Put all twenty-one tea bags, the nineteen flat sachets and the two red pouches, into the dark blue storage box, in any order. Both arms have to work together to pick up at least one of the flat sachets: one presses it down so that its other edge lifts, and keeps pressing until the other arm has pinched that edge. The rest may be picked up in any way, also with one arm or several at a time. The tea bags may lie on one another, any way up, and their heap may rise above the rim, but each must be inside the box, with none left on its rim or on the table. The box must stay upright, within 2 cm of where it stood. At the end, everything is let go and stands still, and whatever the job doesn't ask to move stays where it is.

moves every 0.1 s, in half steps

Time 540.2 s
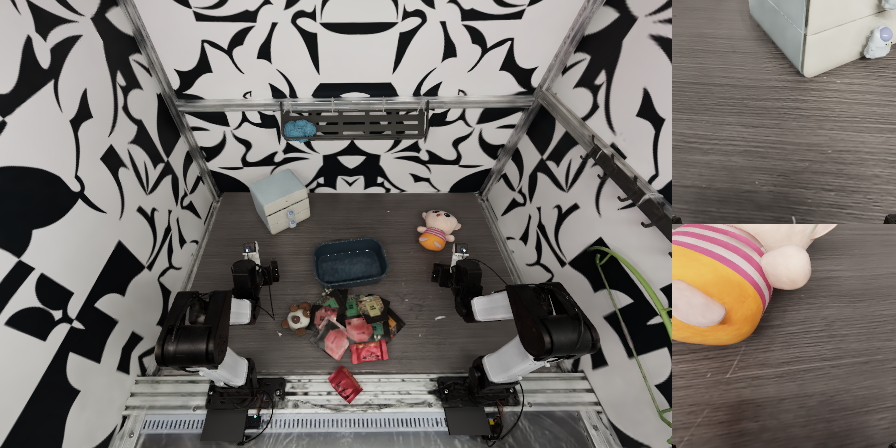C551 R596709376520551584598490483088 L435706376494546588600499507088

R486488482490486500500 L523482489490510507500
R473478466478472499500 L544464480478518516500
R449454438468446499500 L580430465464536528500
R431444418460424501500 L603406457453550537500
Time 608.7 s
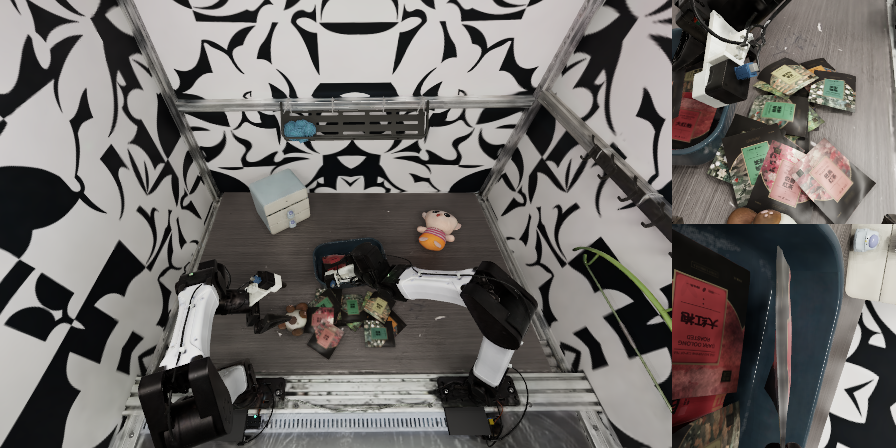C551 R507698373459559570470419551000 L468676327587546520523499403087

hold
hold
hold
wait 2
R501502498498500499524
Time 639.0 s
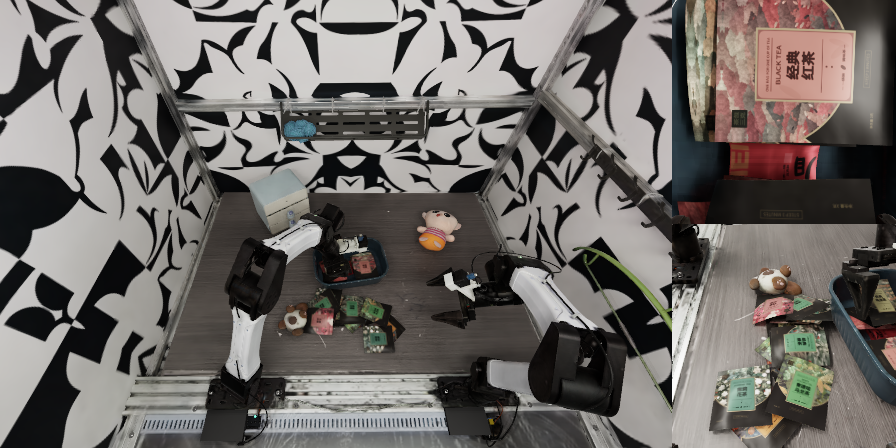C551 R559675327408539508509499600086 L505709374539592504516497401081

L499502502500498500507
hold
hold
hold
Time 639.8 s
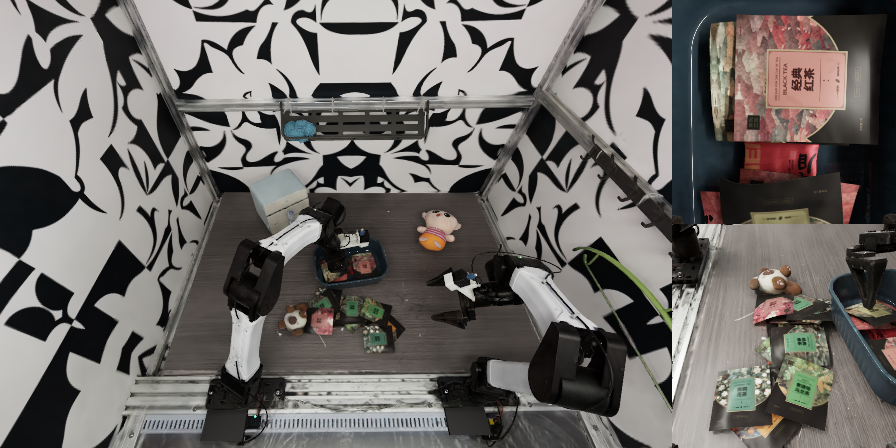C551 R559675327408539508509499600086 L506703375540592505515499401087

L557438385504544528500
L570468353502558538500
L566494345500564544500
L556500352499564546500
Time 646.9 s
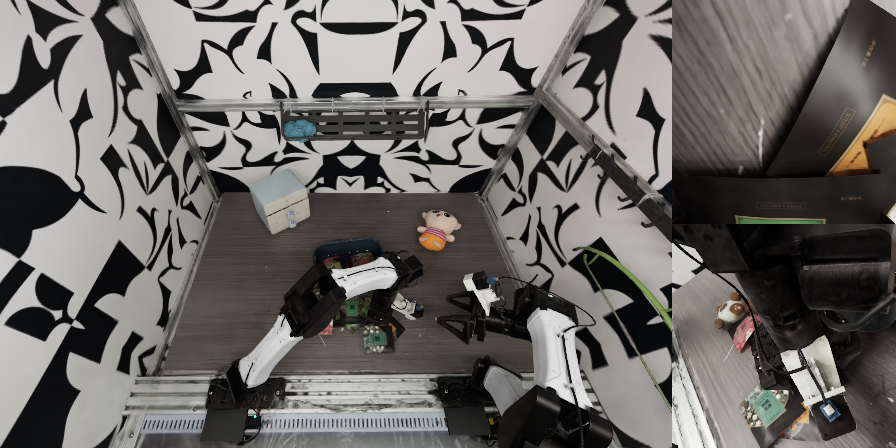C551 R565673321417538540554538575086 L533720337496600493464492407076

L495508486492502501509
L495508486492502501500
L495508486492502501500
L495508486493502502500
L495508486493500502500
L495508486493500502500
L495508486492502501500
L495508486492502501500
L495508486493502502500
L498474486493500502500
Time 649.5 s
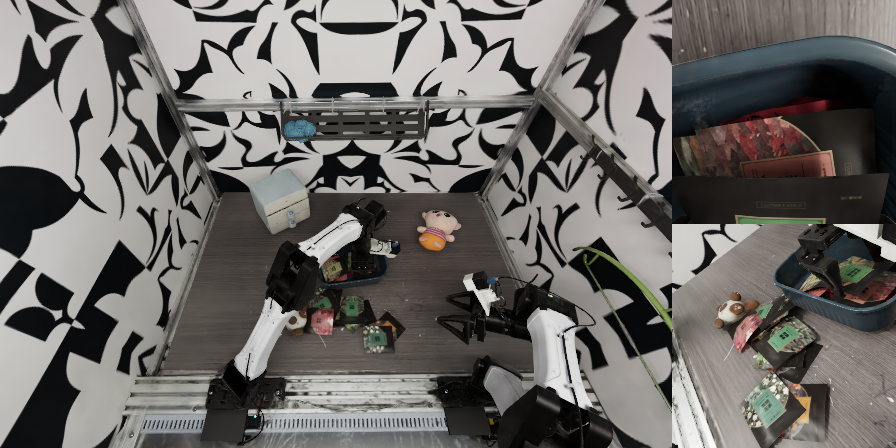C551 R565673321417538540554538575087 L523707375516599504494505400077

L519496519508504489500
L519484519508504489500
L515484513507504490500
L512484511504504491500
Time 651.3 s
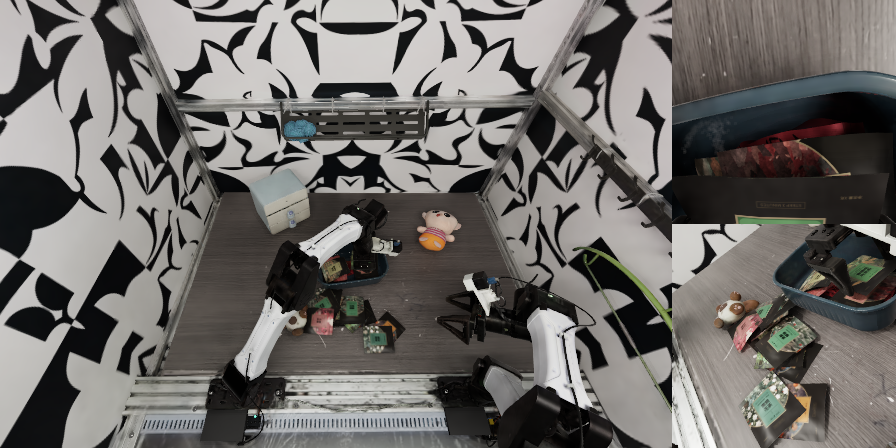C551 R565673321417538540554538575087 L526707377521597507492509401077

L498496499
hold
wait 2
R498482516490502497500 L498498499500500500514
R498466530479502495500 L500498500501500498511
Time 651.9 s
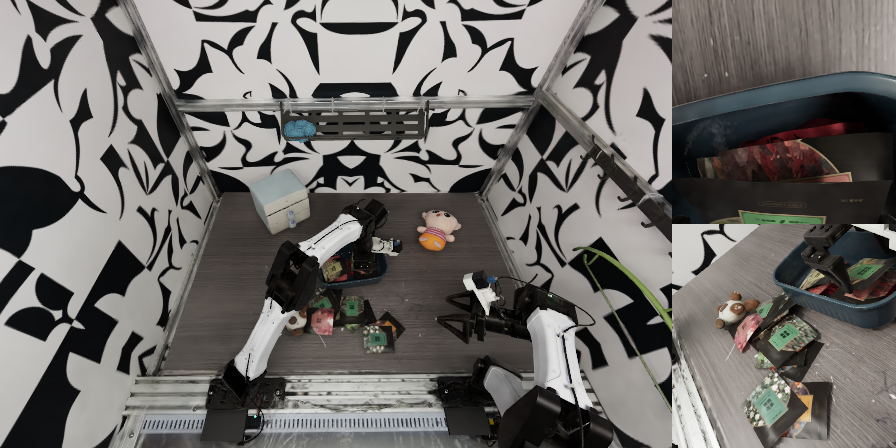C551 R564672321417539539554542573087 L526706377522597507492509401083

R497440555469504488500 L498470499500500500507
R502422576465508484500 L498444496
R506430574463512486500 L499432450498498503500
R509448566465516487500 L499440400494496505500
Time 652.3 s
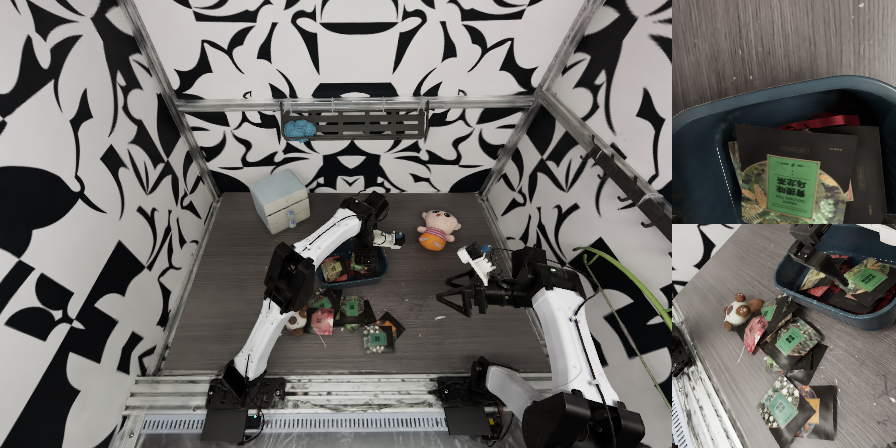C551 R563661330419550531556550566087 L526696376524597510493512401087

R508474540477514491500 L493472344486494512500
R505484521490510493500 L500490317485494514500
R502492511498506496500 L503504316488490513500
R502490511 L500512327488484513500
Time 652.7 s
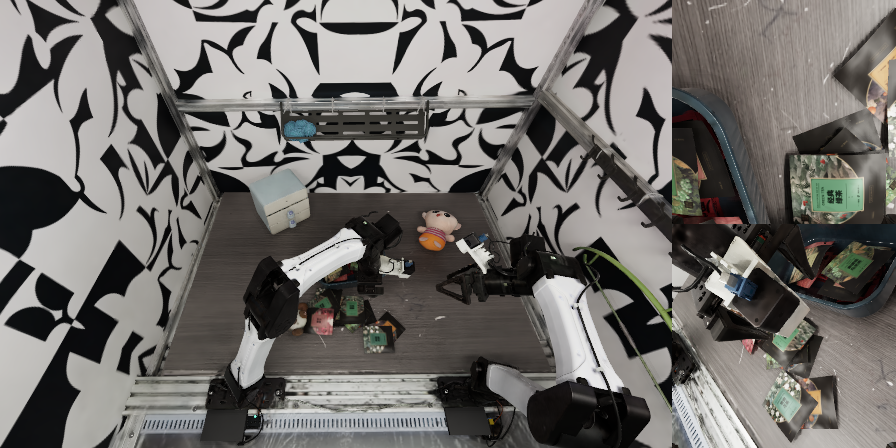C551 R564660333422555529561556557087 L527690349520598502490504401087

R500488510507500498500 L498512343491482513500
R500488510510498497500 L498512353493480512500
R500488510510498497500 L498512384495480511500
R500492507507498498500 L496514410497482510500
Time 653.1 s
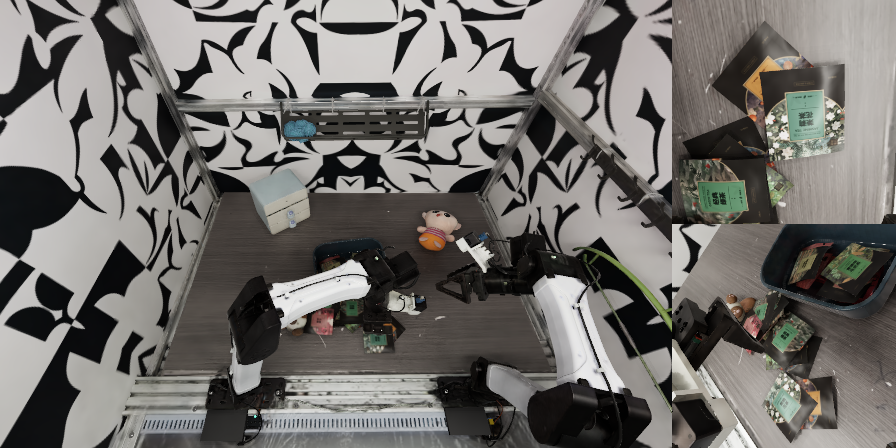C551 R564660333422556529561555557087 L528688320516599498492499400087

R501494506 L493518455499482509500
L489524485500486510500
L488524503501488508500
L488522506501492508500
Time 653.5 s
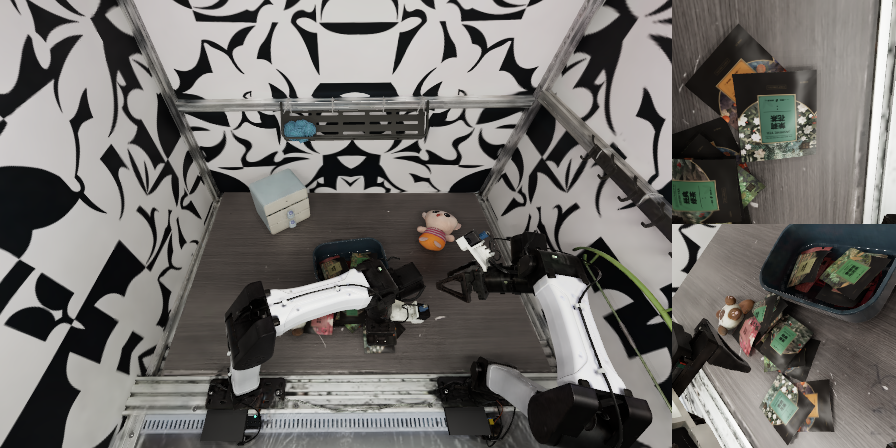C551 R564659334423556530561554558087 L528688315516599498496498400087

L489522505501494508500
L491520506501496508500
L492518507502496507500
L495516504
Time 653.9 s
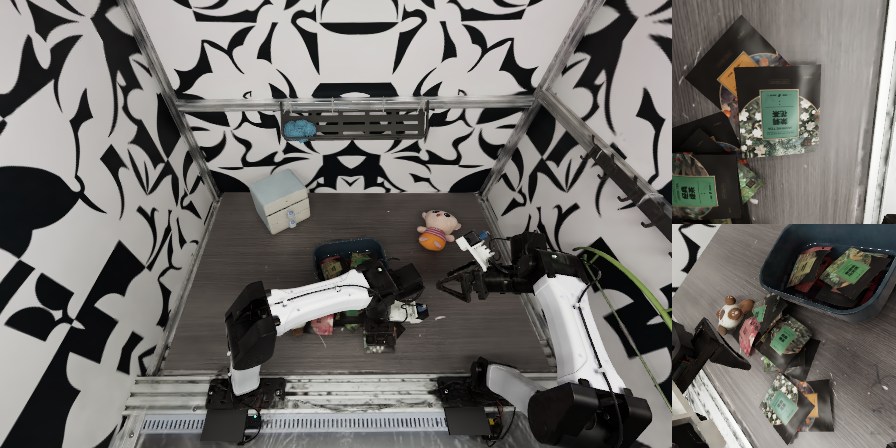C551 R564659334423556530561554558087 L527689316514599499498499400087

L496514502
L499510502
L502506501
L503506500
L503506500
L503506500
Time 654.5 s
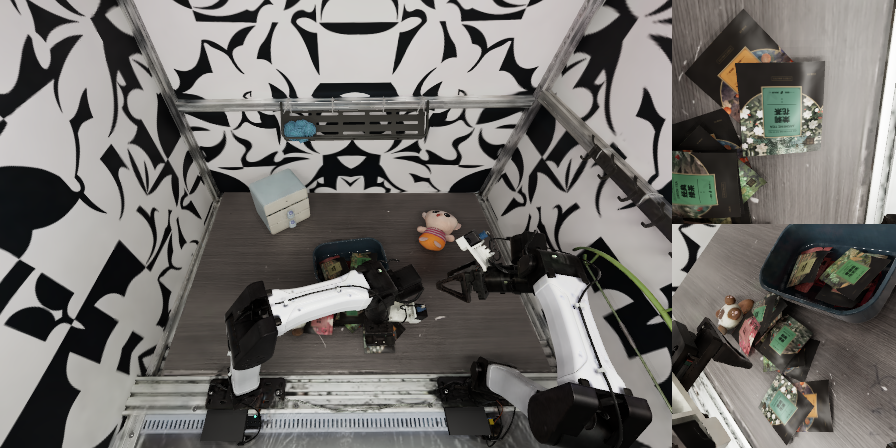C551 R564659334423556530561553559087 L527690316513599499499499400087

L501504498
L501502498
hold
hold
L501522498501500496500
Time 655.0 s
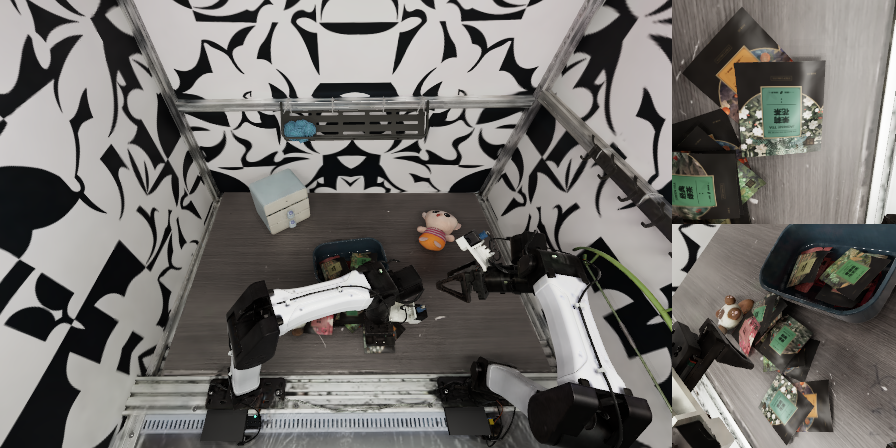C551 R564659334423556530561553559087 L527691316513599499499499400087

L502544497502500494500
L500574493505500489500
L508582493509500481500
L515566496512500477500
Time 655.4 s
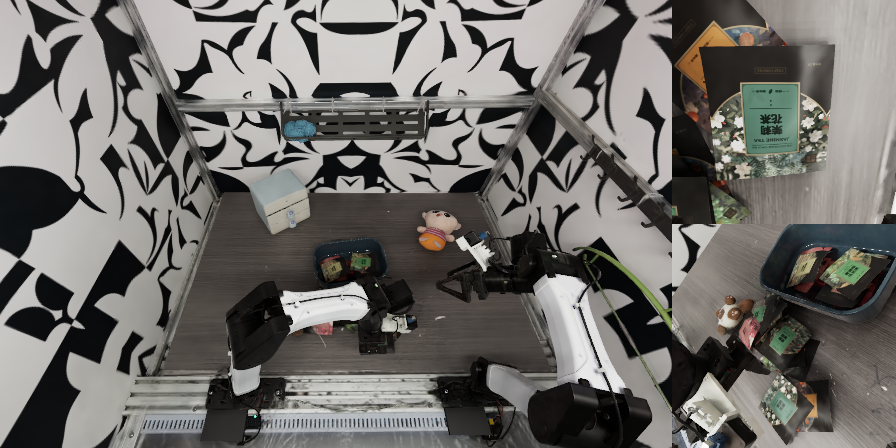C551 R564659334423556530561553559087 L522707314510600498500498400087

L530538500513502472500
L539508508513502472500
L535496516510500475500
L527492514509498481500
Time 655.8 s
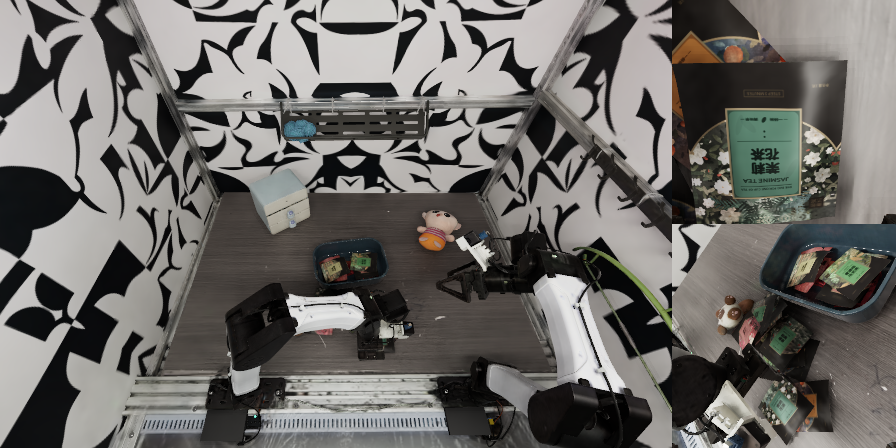C551 R564659334423556530561553559087 L524714314516599501499501400087

L515496513505498486500
L509492509504498491500
L506490505503500492500
L505488504502500494500
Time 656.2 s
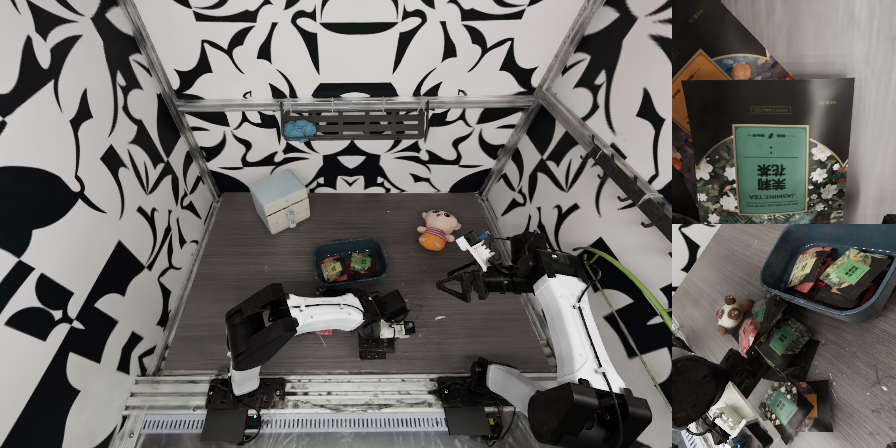C551 R564659334423556530561553559087 L526714315520598503499503400087

L503488502
L502488501
L502488501
L500488503
L500488503
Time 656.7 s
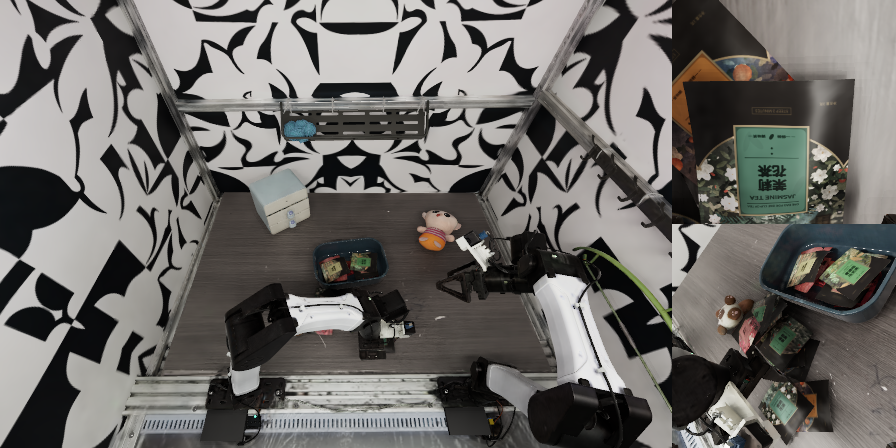C551 R564659334423556530561553559087 L526714315520598503499503400087

L502490504
L503494502
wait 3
L499506504
L499510509
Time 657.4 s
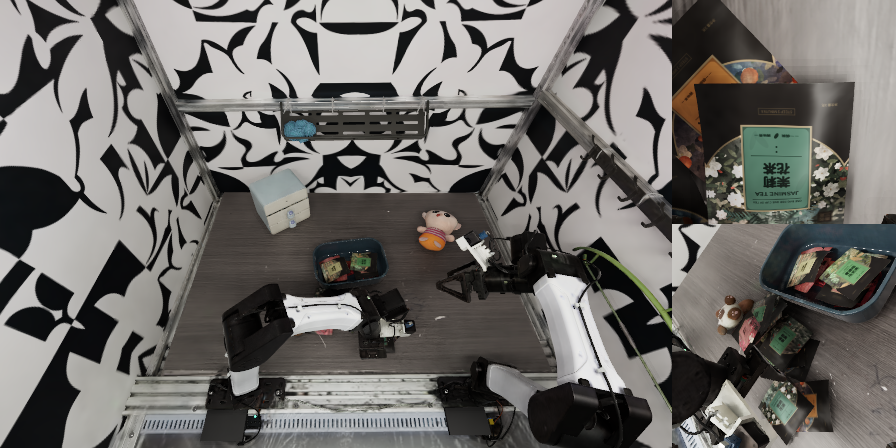C551 R564659334423556530561553559087 L526713315522598504500504400087

L499516509
L499520504
L500524500
L500528497
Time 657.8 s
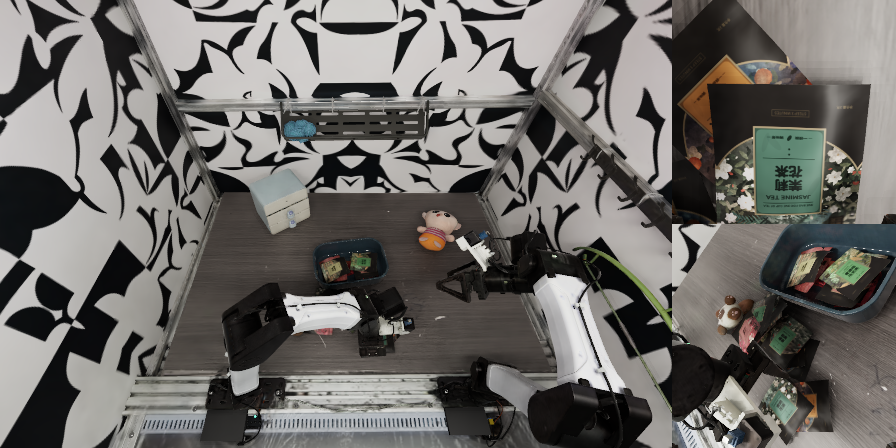C551 R564659334423556530561553559087 L526714317523597505501505400087

L500530497
L497532498
L497534498
L497536498498502506500
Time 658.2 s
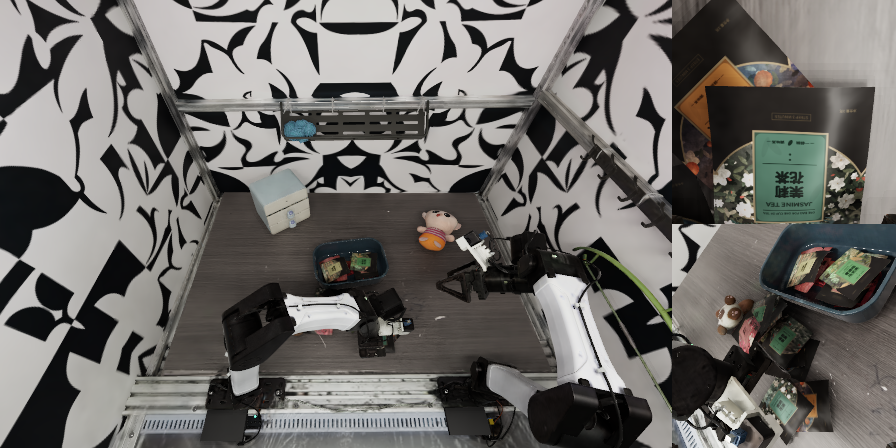C551 R564659334423556530561553559087 L527715317524597505501505400087

L495536496498502506500
L494536495498502506500
L491536496498502506500
L491536496498502506500
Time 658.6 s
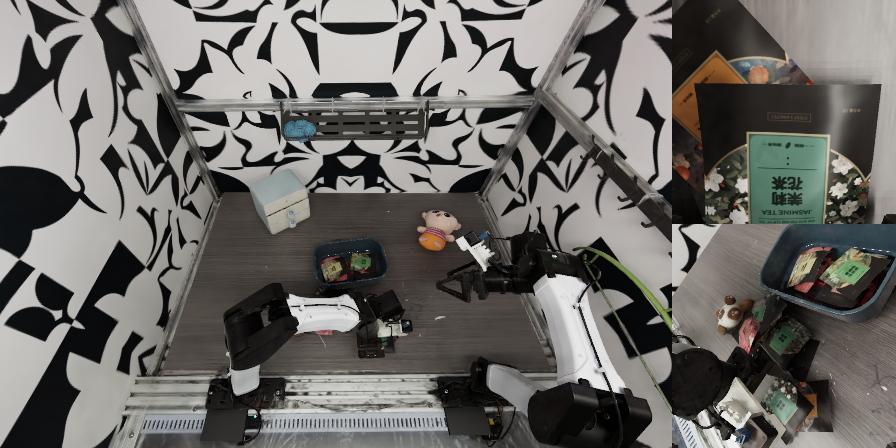C551 R564659334423556530561553559087 L526717317524597505501505400087

L494532495498502506500
L495528496498502506500
L495524496498502506495
L495524496498502506495
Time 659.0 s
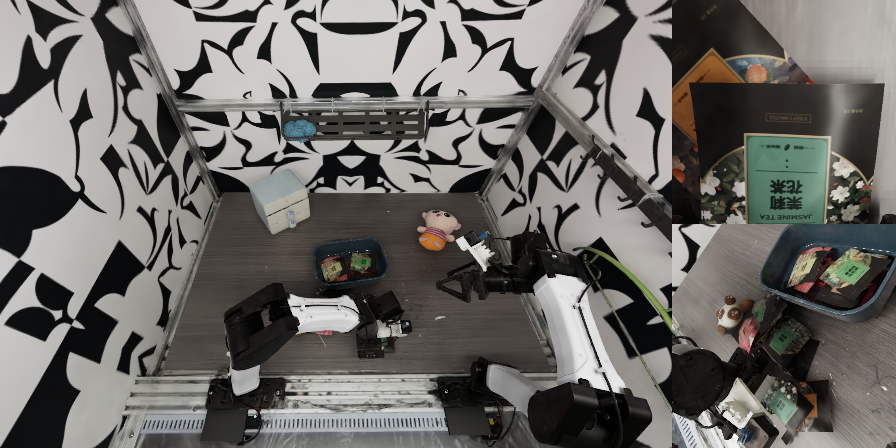C551 R564659334423556530561553559087 L526718317524597505501505400084

L494524495498502506495
L494520495498502506495
L495512496498502503495
L497508498499502502495
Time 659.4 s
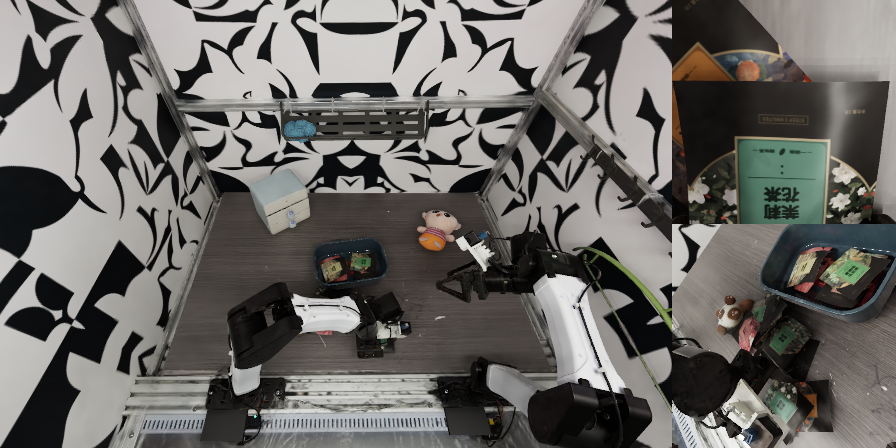C551 R564659334423556530561553559087 L526720316523597504501504400078

L497508498500502503495
L497508498500502503495
L497508498500502503495
L496508499500500503509
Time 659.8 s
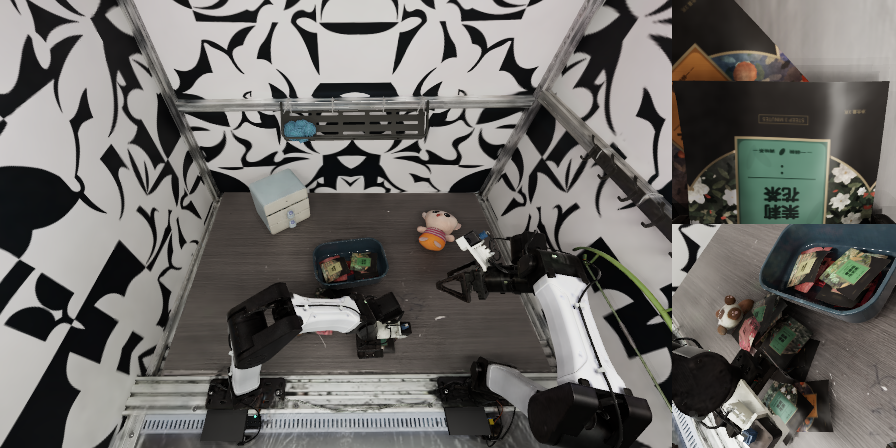C551 R564659334423556530561553559087 L526720316523597504500504400077

L496508499
L496508499
L496508499
L496508499
L496508499
L496508499
L496508499
L497478498
L498446496
L498410499
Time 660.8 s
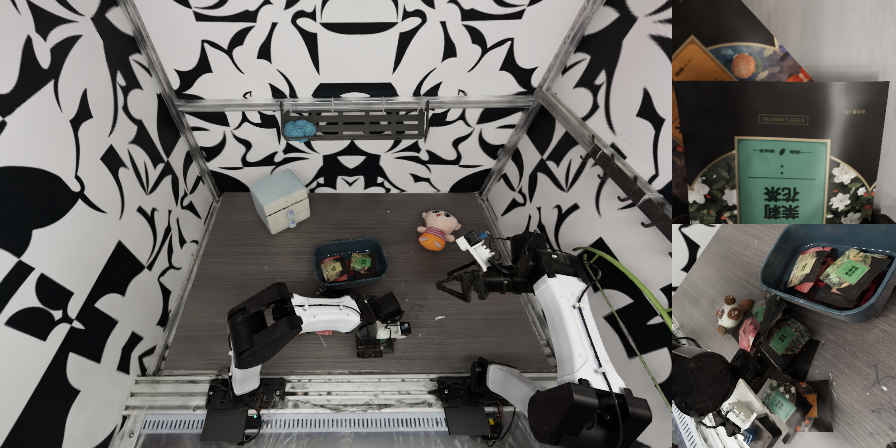C551 R564659334423556530561553559087 L524719316520598503500503400077

L502374504
L494342525500496493500
L479324542500494493500
L450330575499492494500
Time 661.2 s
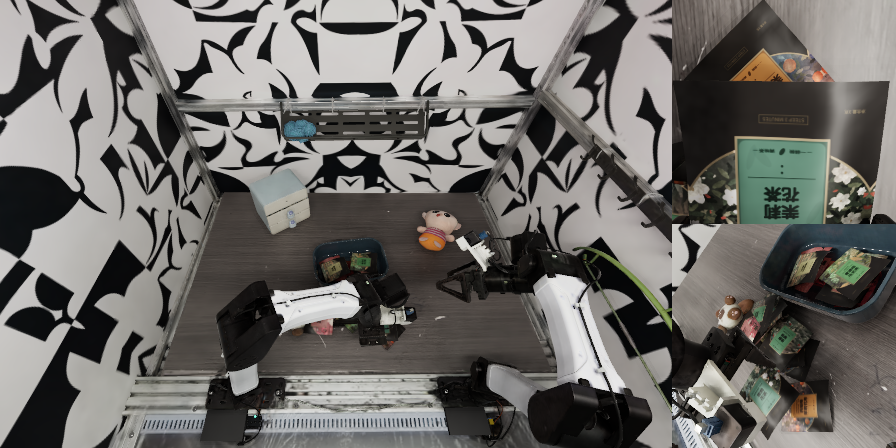C551 R564659334423556530561553559087 L525703320520598504502504400077

L428344596497492498500
L406388612493492500500
L399424622491494499500
L398458626488498499500
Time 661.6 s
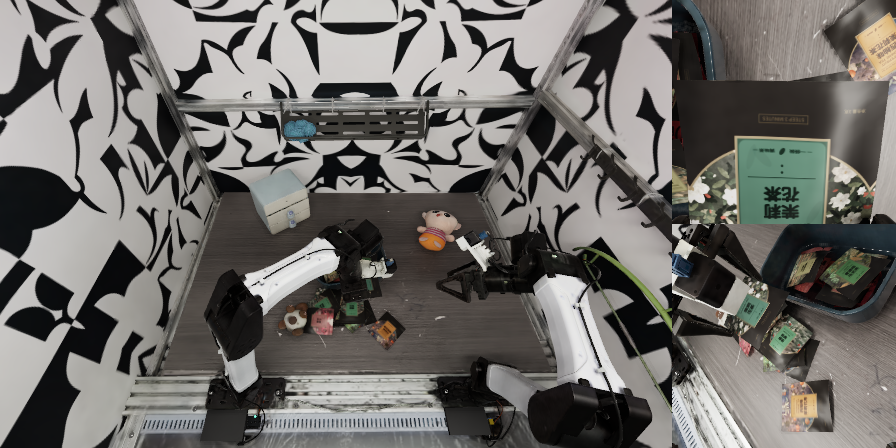C551 R564659334423556530561553559087 L511685345521598507514504401077

L406480629488502499500
L419490621490504497500
L430492613492504494500
L456522574494506491500
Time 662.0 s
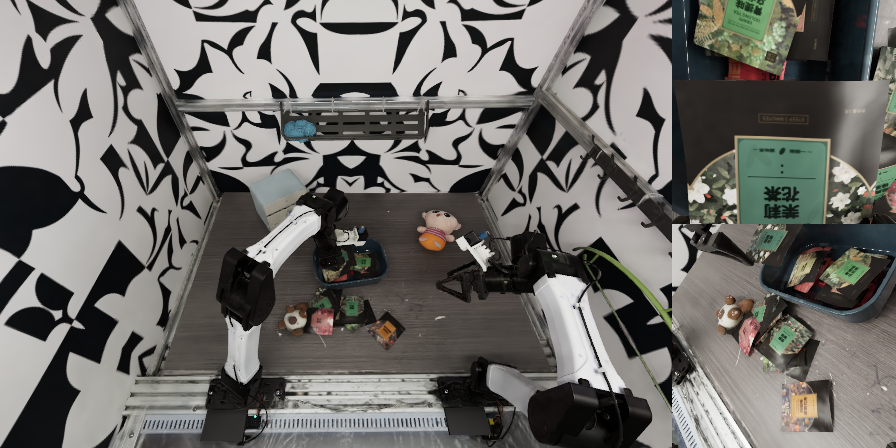C551 R564659334423556530561553559087 L496688369519598504520500402077

L475554544497508490500
L497572510497510490500
L513578502500510490500
L521560505503506490500
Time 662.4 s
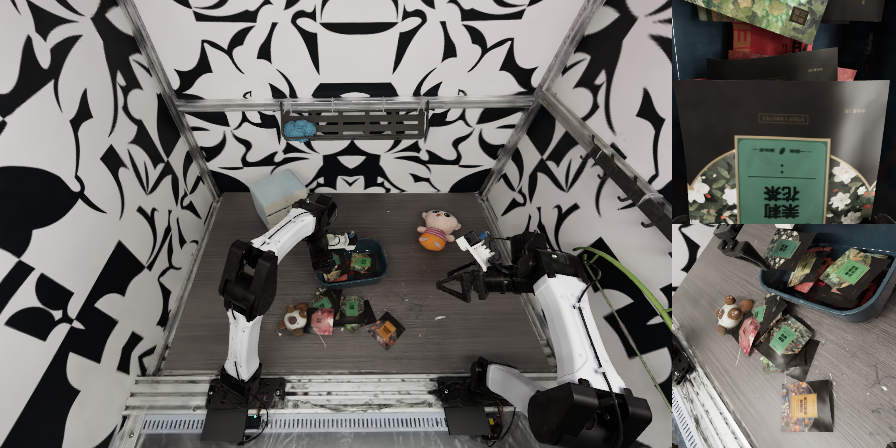C551 R564659334423556530561553559087 L491702371518598499517496402077

L521540508507504488500
L522512511508502489500
L521494508505502489500
L520482507505502489500
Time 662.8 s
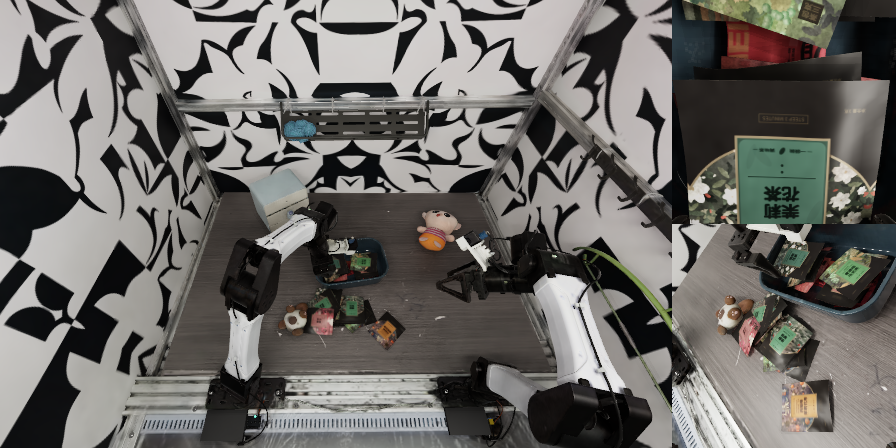C551 R564659334423556530561553559087 L491707372519598502517498401078

L516482502503502490500
L516482499501502491500
L515482496499502492500
L512484497500502493500
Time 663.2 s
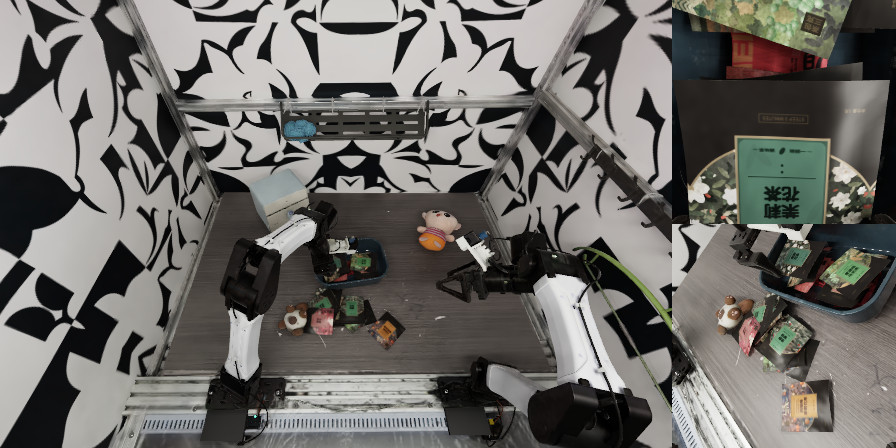C551 R564659334423556530561553559087 L492707373521598502516498401078

L508484499
L506484499
L504486501
L502486501
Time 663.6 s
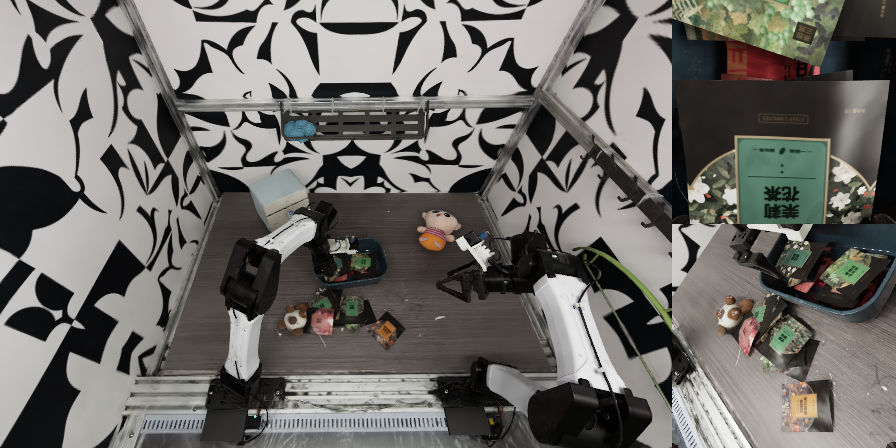C551 R564659334423556530561553559087 L493707372522597501516497401078

L502486501
L500486503
L502486504
L502488504
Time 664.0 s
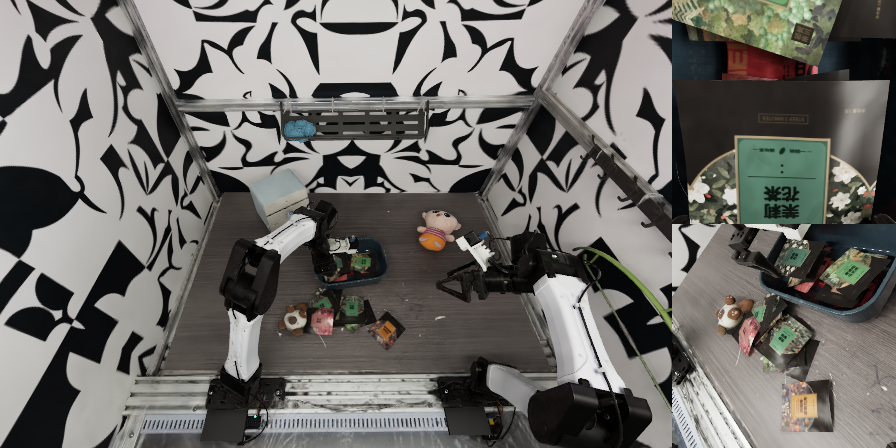C551 R564659334423556530561553559087 L493706372523597501516498401078

L502494504
hold
hold
hold
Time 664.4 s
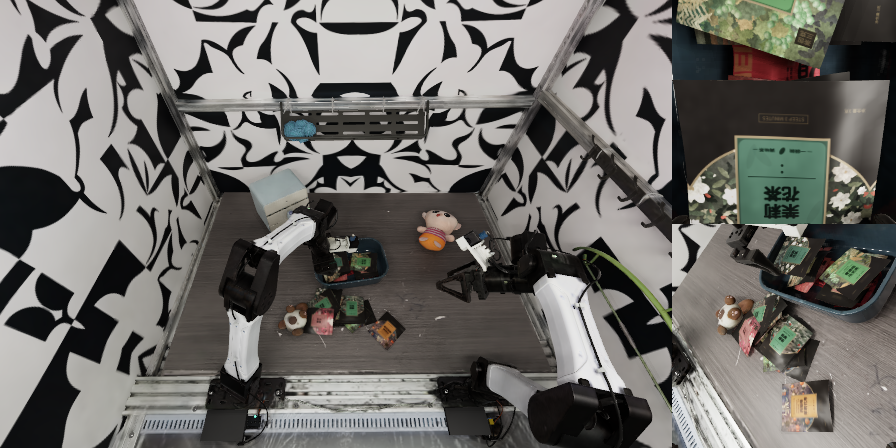C551 R564659334423556530561553559087 L493705372523597502516498401078

R489512495488510493500 L500502500499500502514
R477524491474518488500 L500502500499500502510
R460544483455536477500 L498474499499500502507
R456564483439554468500 L497448498
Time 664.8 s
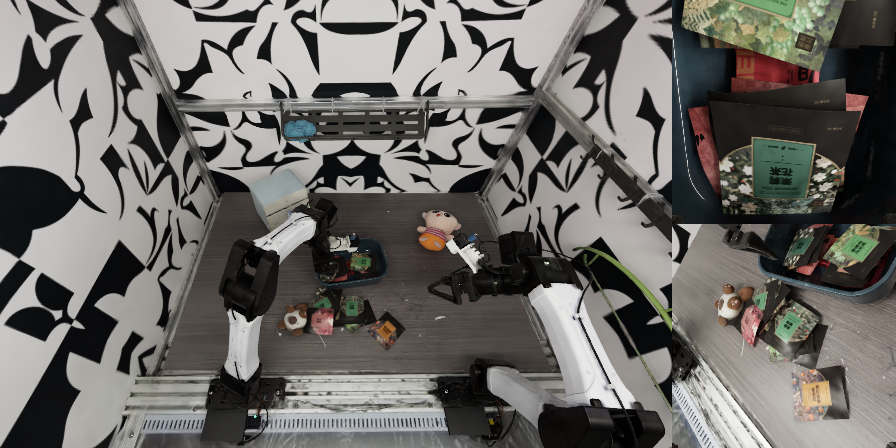C551 R558661330428565525567556549087 L494703373523597502516499401087

R455578487431574459500 L481428471502498487500
R462582497431592452500 L464420441504496474500
R468586506439606448500 L437430392507494450500
R469584512447614444500 L422440376511492434500
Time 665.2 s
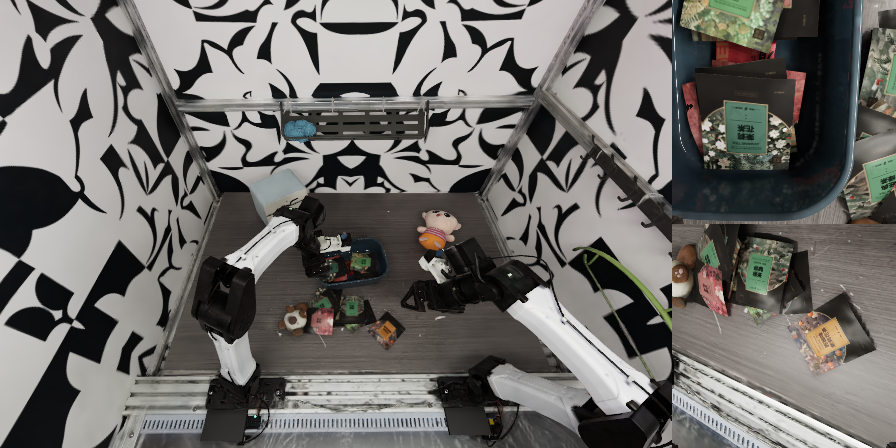C551 R547674322453588513588546509087 L487690361536593506518500402087

R468576516460620443500 L421452371515492422500
R464564516472622443500 L433450374518496414500
R465556511484620444500 L449448383521502414500
R469556505491616444500 L453448384520506415500
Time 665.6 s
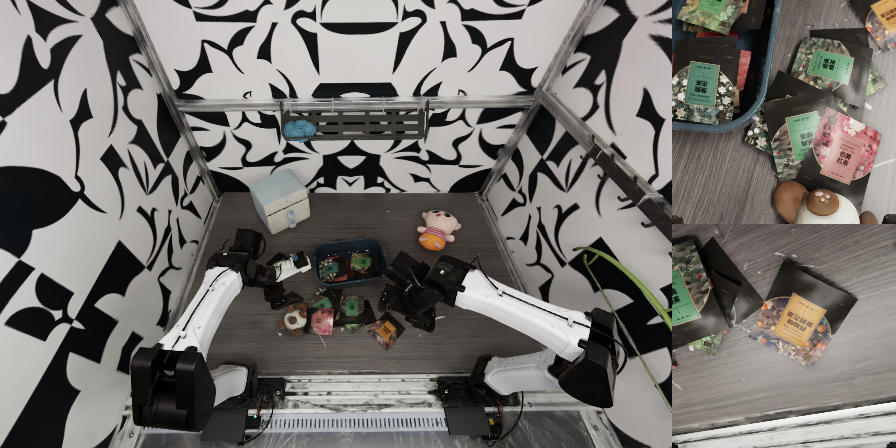C551 R537686321488599507590514459087 L471682341567572520527502404087

R482544504500600453500 L468458398513510428500
R493534502505582459500 L481466407509512437500
R511516505508556471500 L504478434503514455500
R517504507509534481500 L515486456501512468500
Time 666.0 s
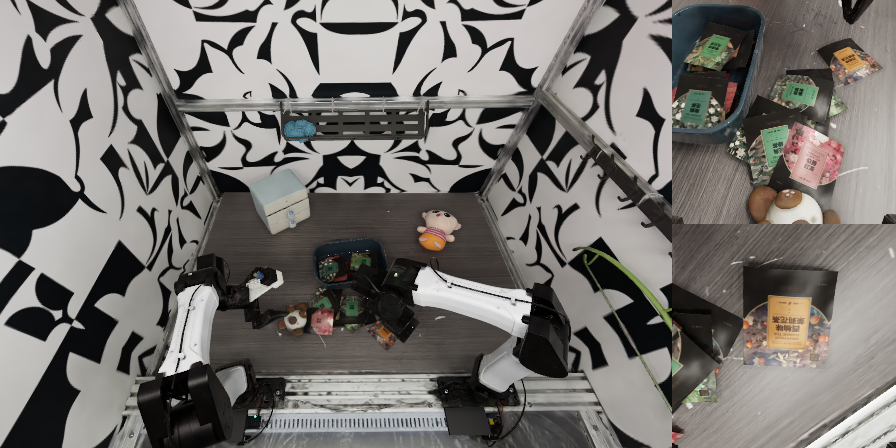C551 R533692320507600506571499430087 L465677330582552524526503403087

R521500508508518486500 L517494473497508478500
R520498507508510489500 L512500484495504484500
R517500507507504490500 L509506487491502486500
R515500506507502490500 L508508489488500489500
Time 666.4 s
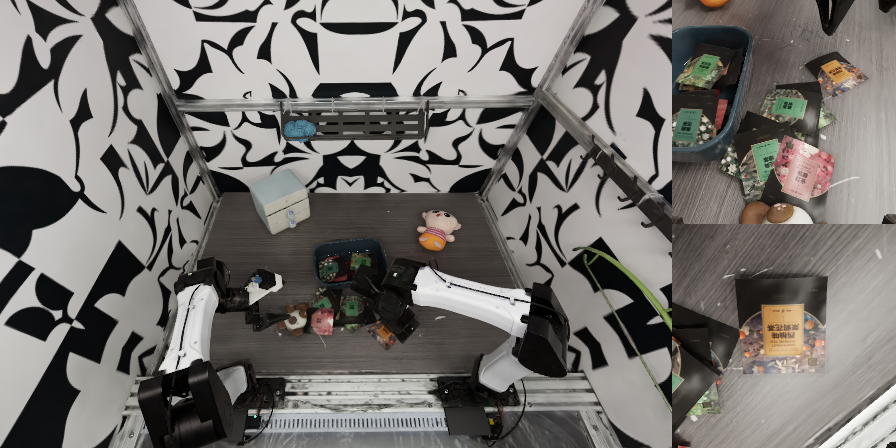C551 R534692320509599506567499425087 L467675329585548522522505403087

R514500505504500491500 L506506492490498490500
R509500501503500492500 L502502497494498495500
R504502501
hold
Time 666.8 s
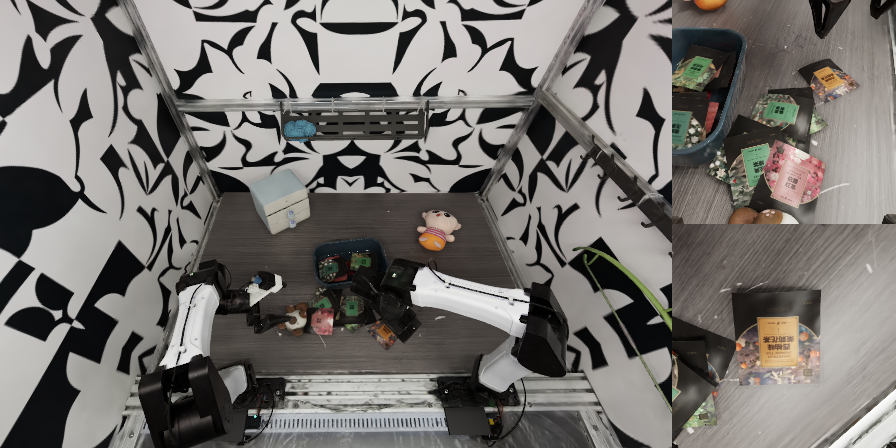C551 R535691321513599509566498425087 L468676328587546520522500402087

hold
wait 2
R504522505501498498500
R511544513504496498500
R519578521506494495500
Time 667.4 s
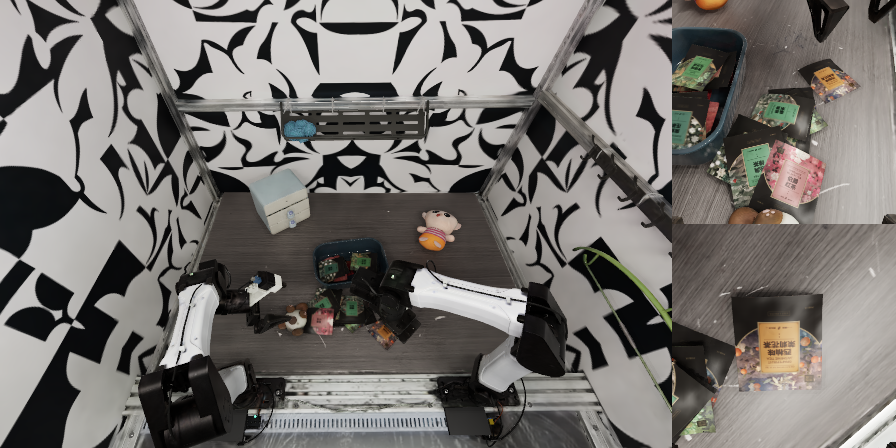C551 R536695321514599510567497426087 L468676328587546520522500403087

R526604529509490491500
R518596533509490494500
R508580533511490498500
R498554530510494503500
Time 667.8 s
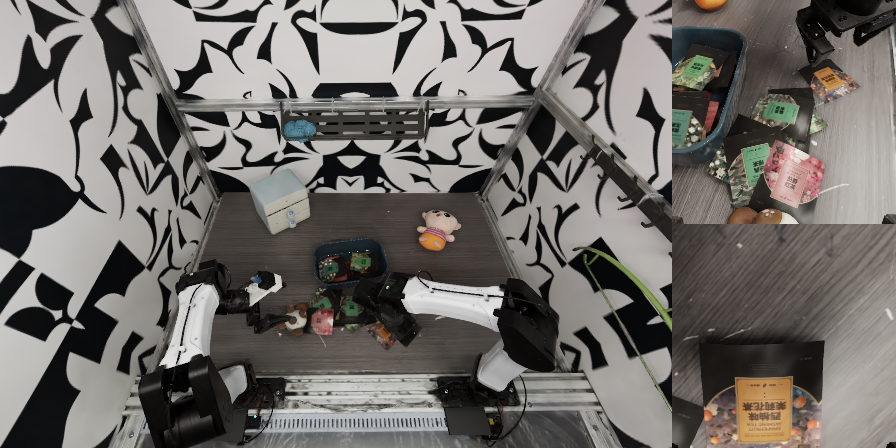C551 R540708324520597512569495428087 L468676328587546520523499403087

R498540523509496504500
R500532517505498504500
R503530512
R506524509
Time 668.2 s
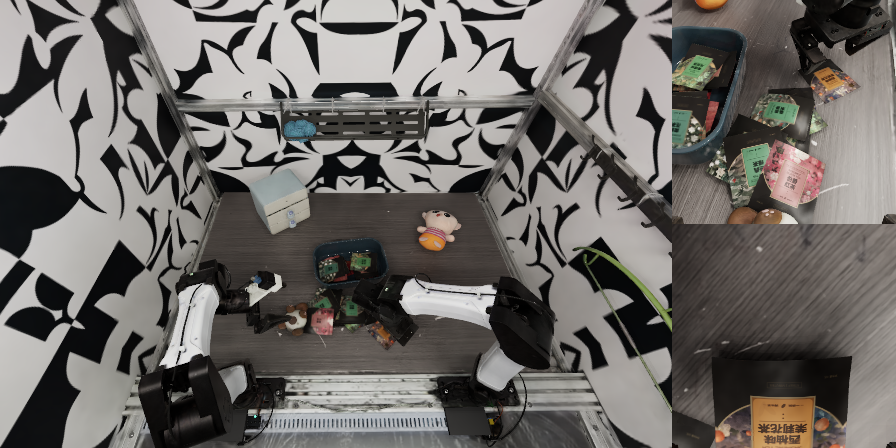C551 R540712326518597515569498428087 L468676328587546520523499403087

R506518505
R508514503
R508512503
R509512501
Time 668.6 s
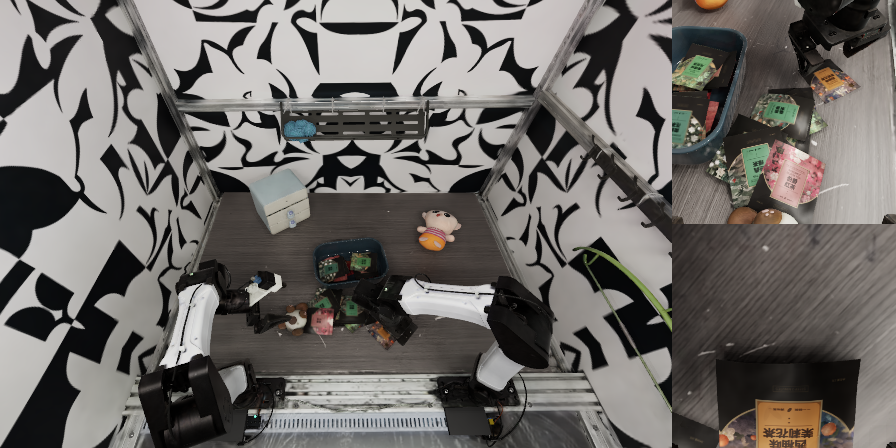C551 R539712326518597515569499428087 L468676328587546520523499403087

R510512500
R510510500
R504504501
hold
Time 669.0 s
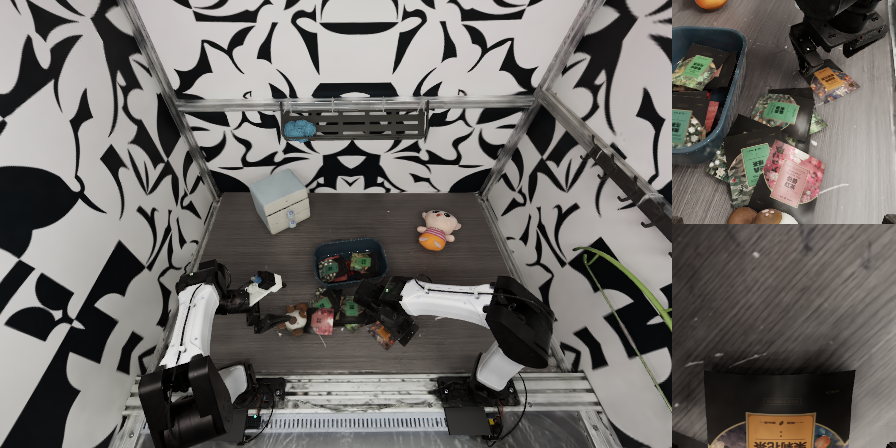C551 R541714326518597515570498428087 L468676328587546520523499403087

hold
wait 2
R502504501
R503510502
R503516502
